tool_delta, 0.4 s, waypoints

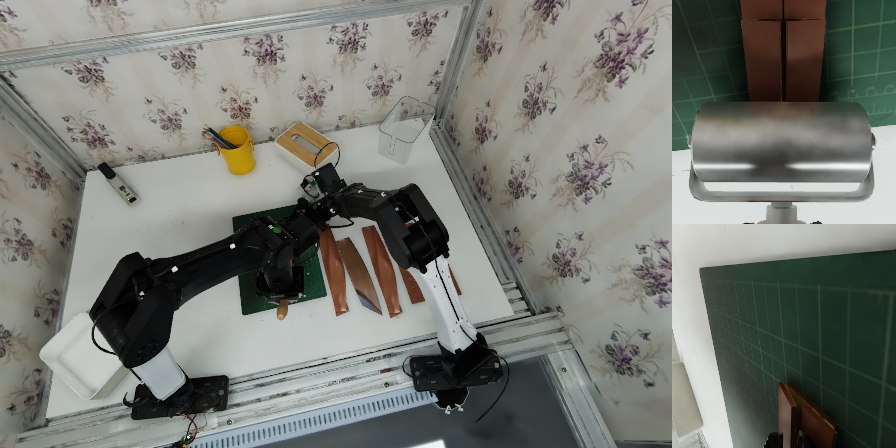R -139 856 495, -81 58 -8, 58 81 6, 6. L -129 807 270, 0 99 -15, 100 1 8, 22. Camera 877, -1 86 51, 100 1 0

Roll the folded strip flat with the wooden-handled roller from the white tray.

R498504497495500503500 L501501498499500500478
